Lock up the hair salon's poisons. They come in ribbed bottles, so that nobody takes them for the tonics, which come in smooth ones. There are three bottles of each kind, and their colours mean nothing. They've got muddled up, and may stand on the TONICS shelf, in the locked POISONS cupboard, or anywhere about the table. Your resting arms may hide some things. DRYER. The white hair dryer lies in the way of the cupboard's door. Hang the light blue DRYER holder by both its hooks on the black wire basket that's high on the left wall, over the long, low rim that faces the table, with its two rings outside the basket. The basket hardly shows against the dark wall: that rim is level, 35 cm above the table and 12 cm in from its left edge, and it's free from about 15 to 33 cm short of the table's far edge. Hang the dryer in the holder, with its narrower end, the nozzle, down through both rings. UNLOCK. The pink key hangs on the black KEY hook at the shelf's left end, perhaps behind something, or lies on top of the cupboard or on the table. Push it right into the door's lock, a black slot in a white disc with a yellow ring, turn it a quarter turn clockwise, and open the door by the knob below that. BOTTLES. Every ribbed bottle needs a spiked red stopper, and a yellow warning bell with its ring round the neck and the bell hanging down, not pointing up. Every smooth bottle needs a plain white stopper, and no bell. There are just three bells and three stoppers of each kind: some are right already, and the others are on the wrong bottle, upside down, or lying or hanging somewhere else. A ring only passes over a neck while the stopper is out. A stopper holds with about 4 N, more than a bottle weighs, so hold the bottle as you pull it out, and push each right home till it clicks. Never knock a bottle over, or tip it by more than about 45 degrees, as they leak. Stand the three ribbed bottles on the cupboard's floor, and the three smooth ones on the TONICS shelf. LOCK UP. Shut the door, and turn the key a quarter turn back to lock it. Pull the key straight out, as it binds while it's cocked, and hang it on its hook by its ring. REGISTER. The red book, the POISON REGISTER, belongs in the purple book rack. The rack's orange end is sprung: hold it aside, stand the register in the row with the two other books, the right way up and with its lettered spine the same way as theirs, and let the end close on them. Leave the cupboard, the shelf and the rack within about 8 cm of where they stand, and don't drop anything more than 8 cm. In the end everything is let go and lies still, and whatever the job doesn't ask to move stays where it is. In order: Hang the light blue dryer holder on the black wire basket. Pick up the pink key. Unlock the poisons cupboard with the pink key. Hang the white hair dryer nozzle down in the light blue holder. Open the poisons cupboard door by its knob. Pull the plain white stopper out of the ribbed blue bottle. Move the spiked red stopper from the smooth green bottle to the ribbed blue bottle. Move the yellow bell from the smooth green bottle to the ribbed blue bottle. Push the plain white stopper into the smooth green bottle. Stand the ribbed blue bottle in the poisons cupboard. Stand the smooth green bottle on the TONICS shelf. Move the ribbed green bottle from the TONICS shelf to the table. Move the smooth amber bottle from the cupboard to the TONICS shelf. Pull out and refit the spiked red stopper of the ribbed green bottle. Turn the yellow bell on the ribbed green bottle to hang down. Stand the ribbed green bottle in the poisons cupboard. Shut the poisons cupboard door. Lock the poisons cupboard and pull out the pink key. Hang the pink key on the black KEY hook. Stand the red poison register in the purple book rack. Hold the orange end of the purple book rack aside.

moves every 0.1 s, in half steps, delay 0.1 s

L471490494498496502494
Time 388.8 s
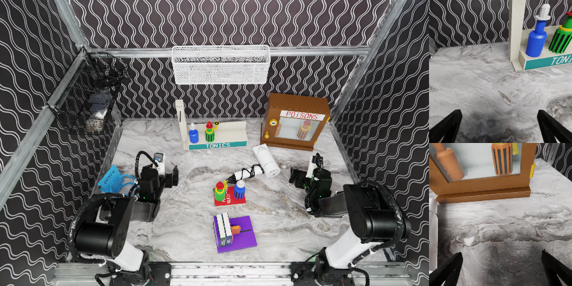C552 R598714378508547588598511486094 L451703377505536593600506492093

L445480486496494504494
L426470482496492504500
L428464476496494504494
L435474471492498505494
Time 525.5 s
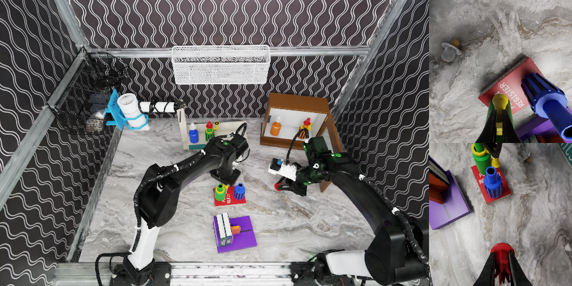C552 R561689346448584515530501595016 L514702358507599512582501443007

L500434498
L510450497498482502494
L520466498496466502494
L526488502494452504494
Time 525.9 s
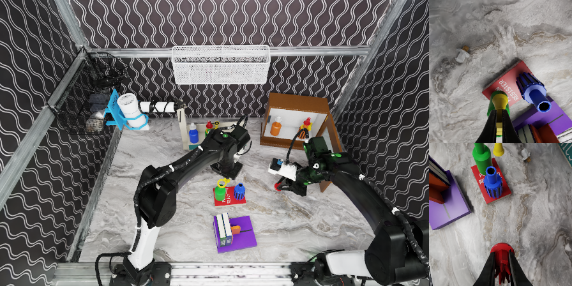C552 R561689346448584515530501595016 L517689360510598516587499452007

L534514499491446507494
L534530495489444509494
L530530498489442509494
L516522497493456507494
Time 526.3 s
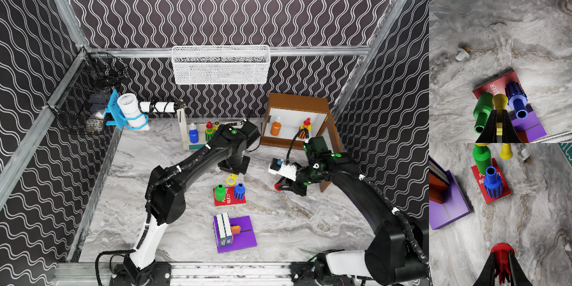C552 R561689346448584515530501595016 L523690361506599516596498472007

L512518497494460506494
L510518497495464508494
L516518501495466508494
L514524499495472508494
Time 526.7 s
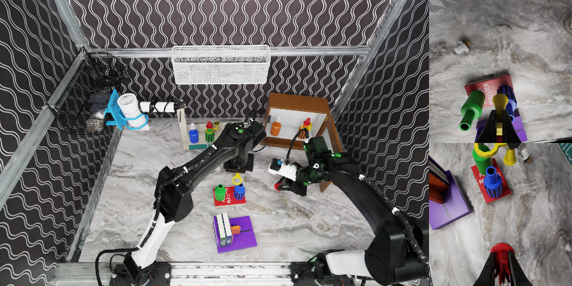C552 R561689346448584515530501595016 L528689363505598518600496492007

L503532492493478511494
L497538490493484511494
L498540494495488510494
L500538496495492508494
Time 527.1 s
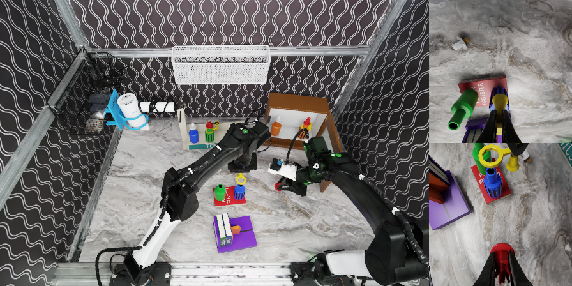C552 R561689346448584515530501595016 L528690362503599517600497500007

L498538496495496510494
L498538496495498510494
L500538496495500510494
L500538496495500510494
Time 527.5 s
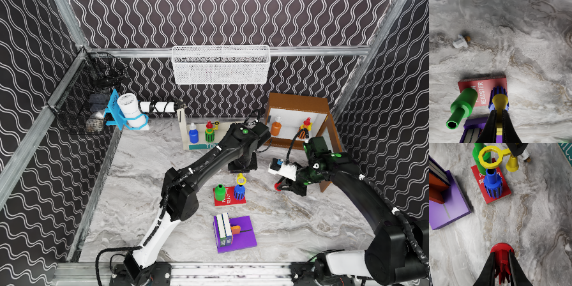C552 R561689346448584515530501595016 L528690362502599516600497502007

L500536496495502510494
L498530496497502508494
L498514496
hold
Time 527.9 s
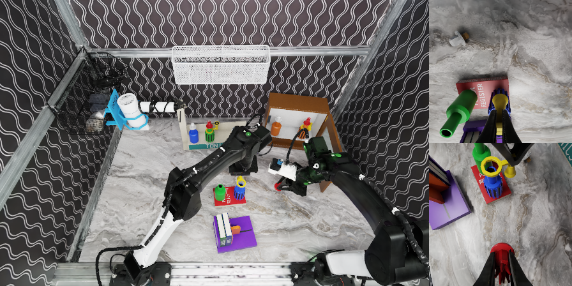C552 R561689346448584515530501595016 L528695361498599514600502501007

L500494502
L500494502
L500494502
L500494502
L500494502
L500494502
L500494500
L500496500
L500496500
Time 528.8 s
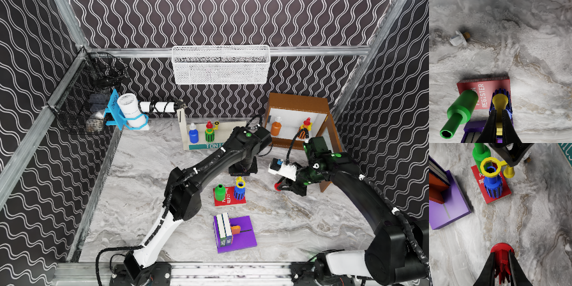C552 R561689346448584515530501595016 L528696361498599514600502501007

L500494500
L500492500
L500492500
L500492500
L500492500
L500492500
L500492500
L500492500
L500494500
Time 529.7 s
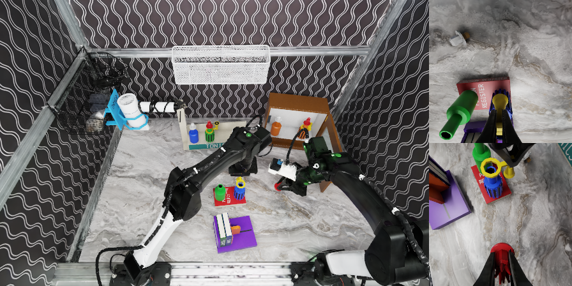C552 R561689346448584515530501595016 L528695361498599514600502501007

hold
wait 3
L500506500
L500512500
L500514500
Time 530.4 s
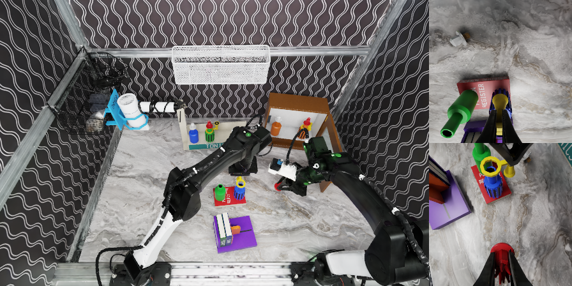C552 R561689346448584515530501595016 L528695361498599515600501501008

L500518500
L502520502
L502518502
L504518502
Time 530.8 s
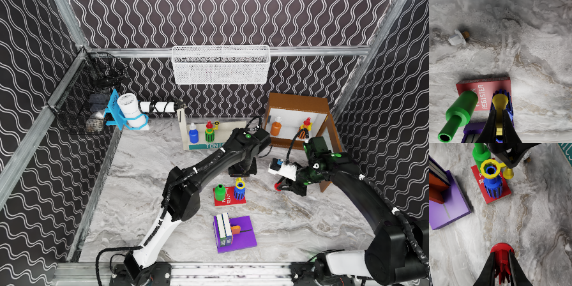C552 R561689346448584515530501595016 L527697361498599514600502501008

L504520502
L502518502
L502518500
L504518502
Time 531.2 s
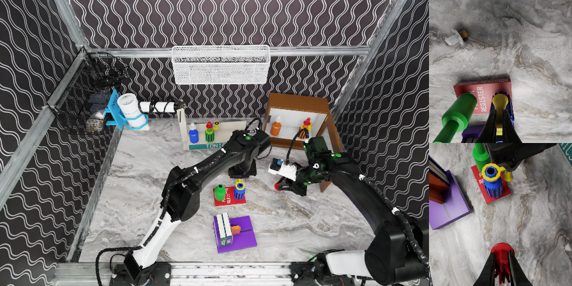C552 R561689346448584515530501595016 L527700361498599514600502501008

L502516500
L504518500
L502520500
L504518500
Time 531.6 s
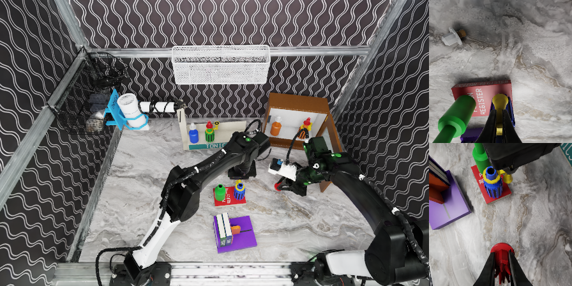C552 R561689346448584515530501595016 L527702361498599514600502501008

L502514500
L504508500
L502506500
L502506500
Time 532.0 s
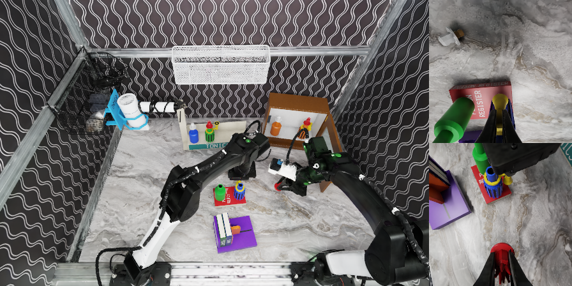C552 R561689346448584515530501595016 L527703361498599515600502501008

L502506498
L502504498
L500504498
hold
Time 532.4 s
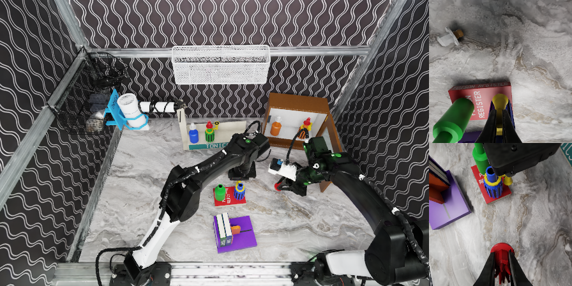C552 R561689346448584515530501595016 L528703361498599515600501501008

hold
hold
hold
hold
L500502498498500500520
